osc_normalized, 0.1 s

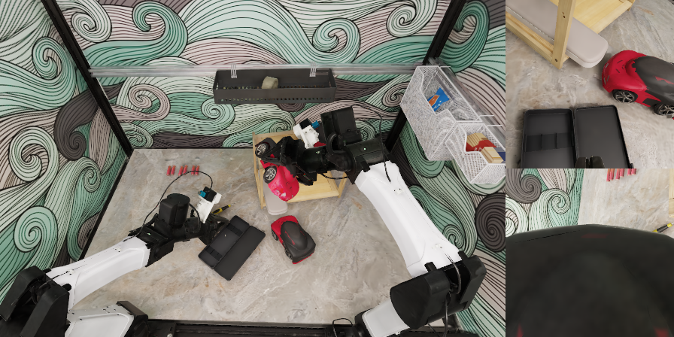R 327 -71 352, 29 81 -51, 14 -56 -82, 84. L 283 83 147, 49 -69 -53, -67 -69 28, 3. Camera -128 -43 859, 66 5 -75, 3 -100 -4

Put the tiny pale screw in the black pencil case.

[0.063, -0.036, 0.014, -0.104, -0.037, -0.025, -0.44, 0.016, 0.001, -0.041, 0.047, 0.009, -0.008, 1.00]
